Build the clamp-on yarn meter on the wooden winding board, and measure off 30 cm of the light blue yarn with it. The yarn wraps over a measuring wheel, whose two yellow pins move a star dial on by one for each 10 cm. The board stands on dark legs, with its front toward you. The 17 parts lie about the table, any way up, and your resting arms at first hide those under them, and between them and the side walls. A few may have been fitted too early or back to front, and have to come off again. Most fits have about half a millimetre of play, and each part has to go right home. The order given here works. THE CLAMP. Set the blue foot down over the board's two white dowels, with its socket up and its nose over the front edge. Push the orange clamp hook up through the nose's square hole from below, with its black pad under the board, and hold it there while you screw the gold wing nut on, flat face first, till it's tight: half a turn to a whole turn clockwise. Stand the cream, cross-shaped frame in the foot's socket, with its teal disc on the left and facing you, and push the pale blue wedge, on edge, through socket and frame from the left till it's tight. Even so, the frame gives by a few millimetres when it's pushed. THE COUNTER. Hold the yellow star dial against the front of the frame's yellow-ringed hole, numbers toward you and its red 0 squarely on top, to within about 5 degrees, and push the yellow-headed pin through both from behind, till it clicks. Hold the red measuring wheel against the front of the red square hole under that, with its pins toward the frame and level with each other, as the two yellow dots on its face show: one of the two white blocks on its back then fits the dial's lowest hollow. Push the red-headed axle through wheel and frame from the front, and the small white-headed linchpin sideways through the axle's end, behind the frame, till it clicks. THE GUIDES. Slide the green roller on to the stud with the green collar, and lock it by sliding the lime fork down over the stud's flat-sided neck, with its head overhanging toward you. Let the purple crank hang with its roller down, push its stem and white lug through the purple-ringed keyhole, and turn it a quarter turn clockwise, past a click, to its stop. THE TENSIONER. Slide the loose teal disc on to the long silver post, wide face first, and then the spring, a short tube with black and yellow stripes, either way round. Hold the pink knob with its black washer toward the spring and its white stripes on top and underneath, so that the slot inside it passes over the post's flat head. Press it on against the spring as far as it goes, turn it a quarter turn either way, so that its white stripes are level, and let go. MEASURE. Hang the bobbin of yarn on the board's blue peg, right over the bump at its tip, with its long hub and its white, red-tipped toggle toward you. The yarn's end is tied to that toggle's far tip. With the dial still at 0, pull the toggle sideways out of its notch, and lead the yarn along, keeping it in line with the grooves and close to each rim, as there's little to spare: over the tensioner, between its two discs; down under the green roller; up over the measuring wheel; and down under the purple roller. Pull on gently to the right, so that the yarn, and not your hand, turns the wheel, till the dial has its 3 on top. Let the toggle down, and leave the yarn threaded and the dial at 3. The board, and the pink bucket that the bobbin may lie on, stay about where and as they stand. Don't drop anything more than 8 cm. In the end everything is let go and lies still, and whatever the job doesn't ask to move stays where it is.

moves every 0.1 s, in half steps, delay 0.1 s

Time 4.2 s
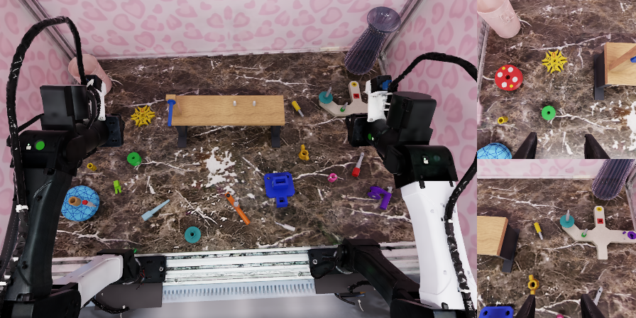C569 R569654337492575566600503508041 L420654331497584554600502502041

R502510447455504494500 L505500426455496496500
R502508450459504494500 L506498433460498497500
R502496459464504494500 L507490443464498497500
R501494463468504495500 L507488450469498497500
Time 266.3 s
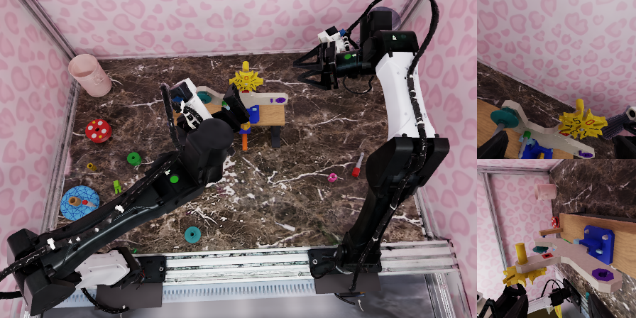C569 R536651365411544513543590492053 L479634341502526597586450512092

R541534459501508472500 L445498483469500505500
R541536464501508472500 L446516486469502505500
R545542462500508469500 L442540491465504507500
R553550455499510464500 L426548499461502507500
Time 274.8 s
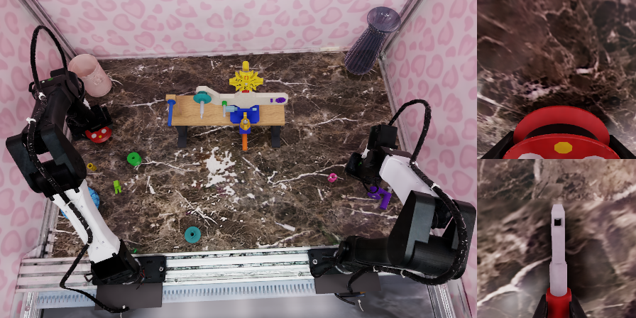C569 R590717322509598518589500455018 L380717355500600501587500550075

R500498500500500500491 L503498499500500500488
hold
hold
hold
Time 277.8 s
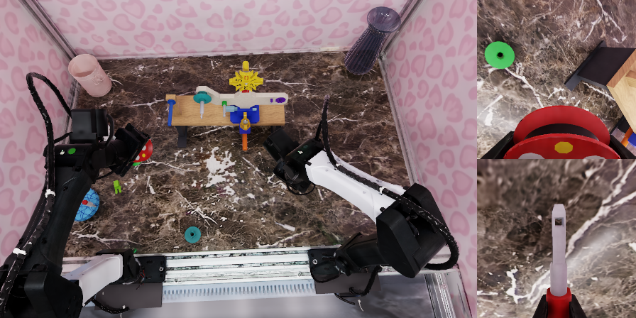C569 R537708315511598515579500438018 L432683327522585548558449563075

R487534490502506497490 L551444512531480484490
R496532495 L548442522534476483490
R500534500 L555446524535474481490
R503538499 L570446517538474481490
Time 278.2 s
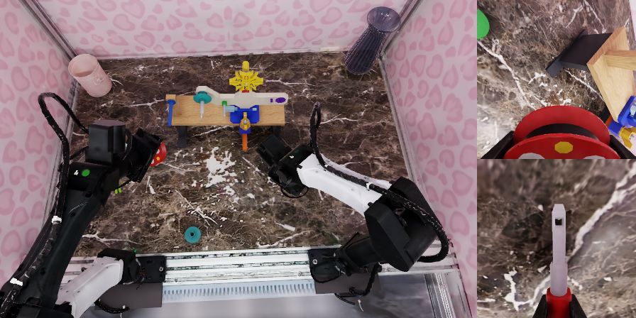C569 R535713314512598514577500437018 L442680324524578558551439561075

R504530498 L579438520542472477490
R503518499 L574434529545466476490
R503508499 L567436532543466475490
R504506498 L566434533544464473490
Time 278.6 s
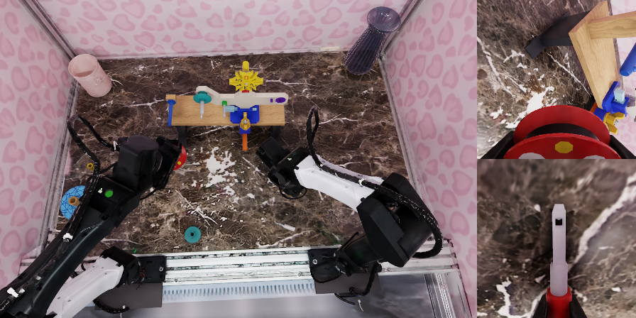C569 R534716314512598515577500436018 L457678322525569568543429556075

R506506494 L568432534547462470490
R508506495 L569434533544466470490
R506506494 L570436531543464468490
R504502498 L568434530543464468490
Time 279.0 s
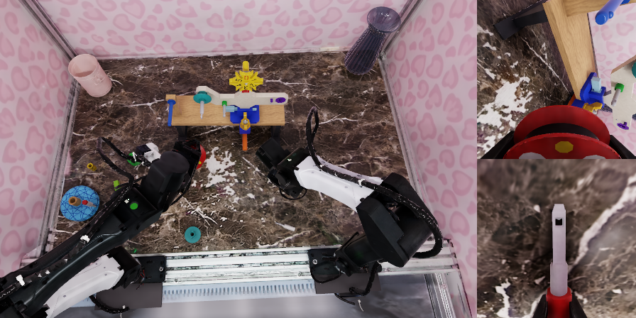C569 R535716313513598515577500436019 L469676322522556580532419549075

L566434526543466468490
L544438524536472472490
L532438524531474472490
L530440520527476474490
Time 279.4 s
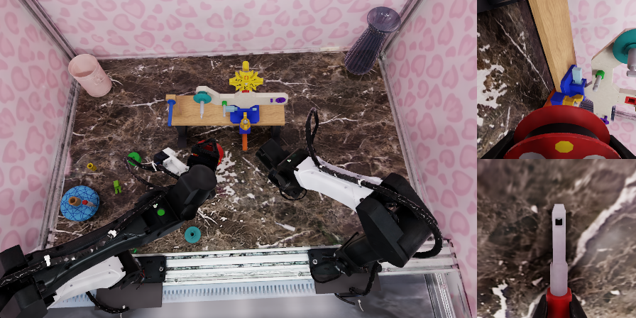C569 R535716313513598515577499436019 L479674323518544588522411540075

L536446515526480476490
L537446513525484478490
L530442516523484477490
L527440517521486478490
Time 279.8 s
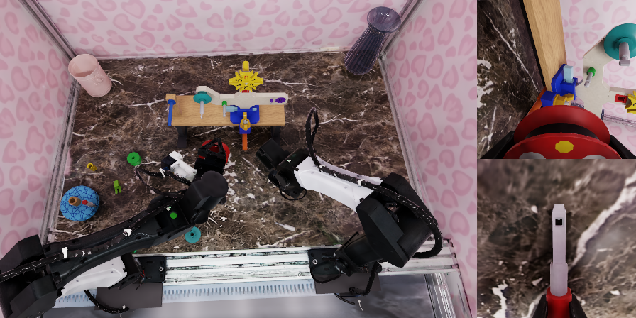C569 R535716313513598515577499436019 L483673323515537592517408535075

L528442515520488479490
L529442513520488479490
L530444512520490479490
L526446511517490480490
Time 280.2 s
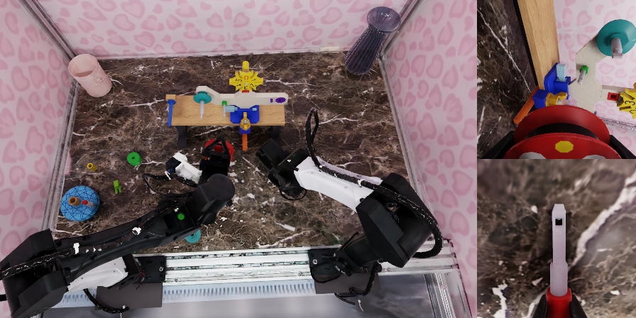C569 R535716313513598515577499436019 L486672324513533594514406531076

L520448512514492481490
L516448512513492482490
L514452511512494484490
L515454509511496486490
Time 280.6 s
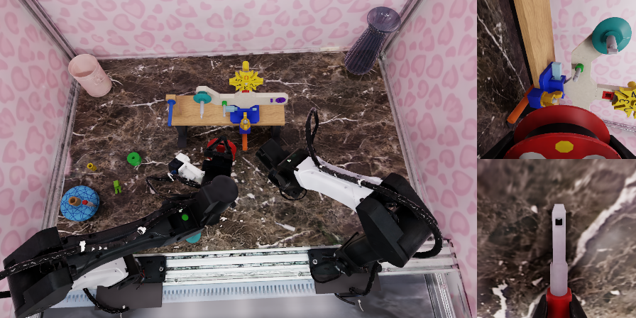C569 R535716313513598515577499436019 L486671324511531594511405530076

L515456509508496486490
L512462507507498488490
L507478504504498493490
L502494501
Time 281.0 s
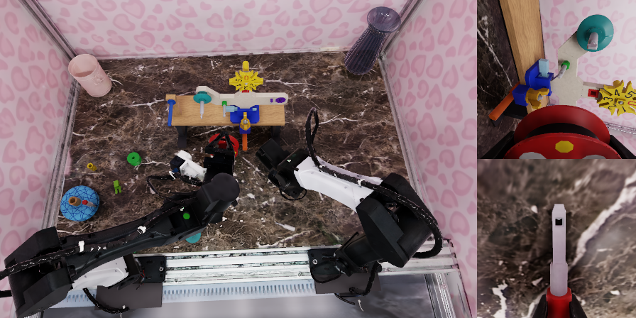C569 R535716313513598515577499436019 L488666325512526596505404526076

hold
hold
R500500500500500500516
R498500499500500500516
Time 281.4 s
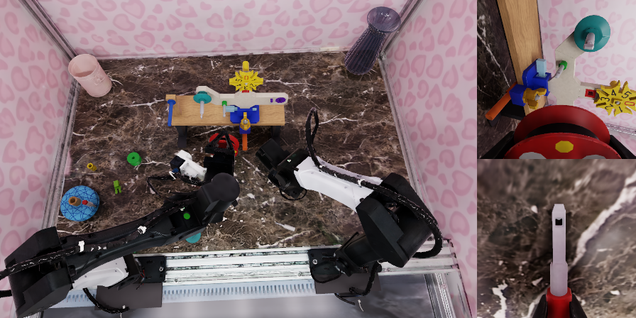C569 R535716313513598515577499436021 L488666325511526596505403526076

R496478495500500500512
R493454493
R485434498506488506525
R474420508516476512525
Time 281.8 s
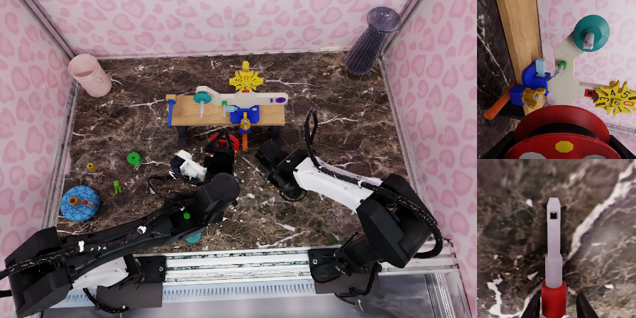C569 R535714312514598515578498438045 L489666325511526596505403526076

R470424510522464518513
R469434512523456516500
R469444512523452516500
R468452511523450516500
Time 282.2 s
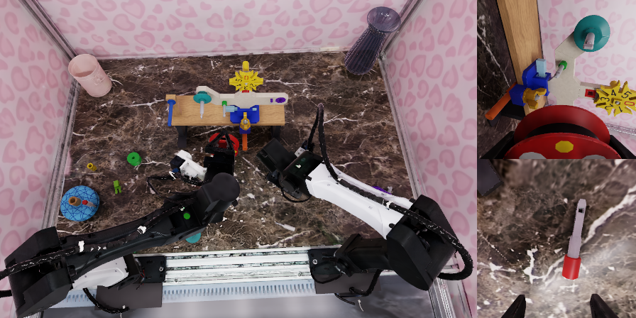C569 R531703313502596527587511453058 L488666325511526596505404526076

R464452513525448517500
R458448514525448520500
R455446517525446520500
R453444516527446521500
